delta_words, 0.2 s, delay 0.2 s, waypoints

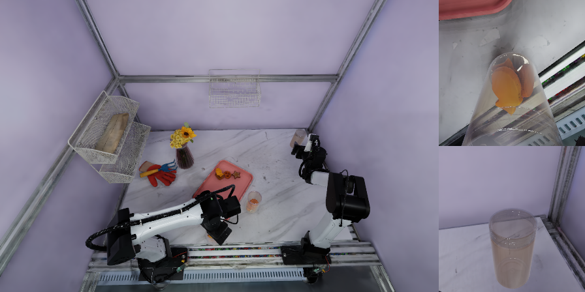R 461 755 621, 18 23 96, 98 0 -18, 93. L -27 778 196, 0 100 -1, 76 -1 -65, 93. Camera 899, 0 78 63, 100 0 0

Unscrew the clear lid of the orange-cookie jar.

R near 1 tipaway 0 open 1 L right 0 tipaway 0 close 40
